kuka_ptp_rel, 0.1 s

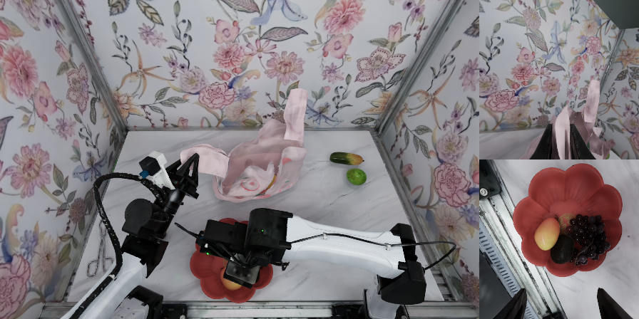R joints 80 104 106 -82 12 7, 94 52 201, 21 12 -97, 93 -33 16, 70. L joints -21 48 26 41 5 -22, 294 176 352, 85 -42 32, -51 -80 32, 17. Camera -135 59 868, 64 0 -77, 0 -100 0

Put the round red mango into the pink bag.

R: PTP_REL {A1 -0.28, A2 2.07, A3 0.73, A4 0.10, A5 -0.90, A6 1.53}
L: GRIP(0.0)
